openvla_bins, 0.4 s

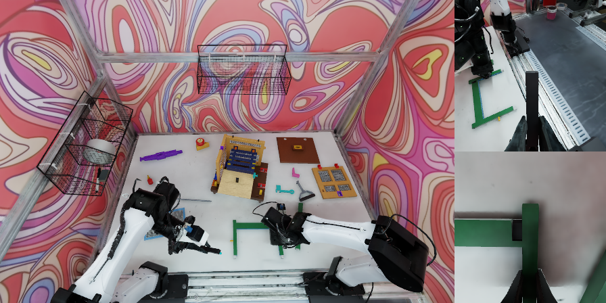R 207 341 868, 0 43 90, 100 0 0, 14. L -65 280 636, 80 57 20, -38 74 -55, 12. Camera 905, -1 -63 -77

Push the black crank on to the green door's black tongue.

128 128 128 128 127 129 101 128 128 128 128 129 129 0
